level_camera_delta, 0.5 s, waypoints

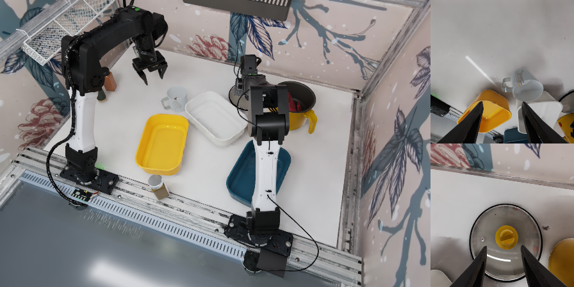R 135 774 796, 10 75 65, 99 0 -15, 55. L -236 688 766, 0 100 -2, 84 1 54, 60. Camera 842, 0 83 56, 100 0 0

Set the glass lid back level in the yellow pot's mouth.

R507527521500499500501 L500502500500500500501
